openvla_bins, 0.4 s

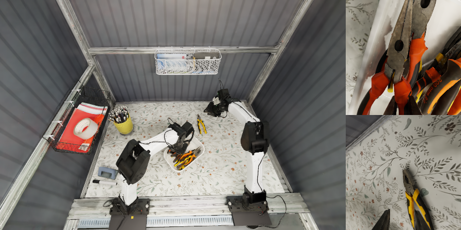R 243 -20 1004, -43 20 88, 82 49 29, 29. L 30 218 859, 3 55 84, 89 37 -28, 13. Camera 884, -1 -62 -78

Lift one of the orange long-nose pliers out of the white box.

127 128 129 129 127 128 84 130 110 109 166 100 147 0
